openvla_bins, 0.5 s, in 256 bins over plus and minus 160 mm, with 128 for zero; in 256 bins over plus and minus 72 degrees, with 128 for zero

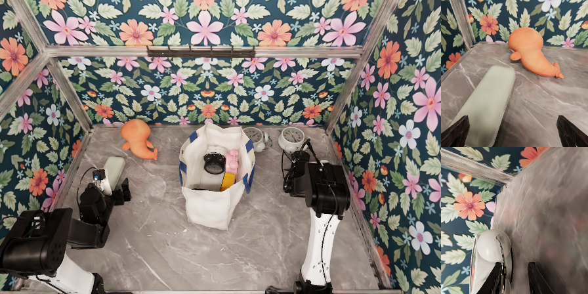R 355 44 1099, 41 -40 82, 13 91 38, 29. L -393 129 939, -10 -55 83, 99 -8 7, 92. Camera 900, 0 -64 -77

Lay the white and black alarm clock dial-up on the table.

111 129 82 127 126 123 82 128 128 128 128 128 128 255
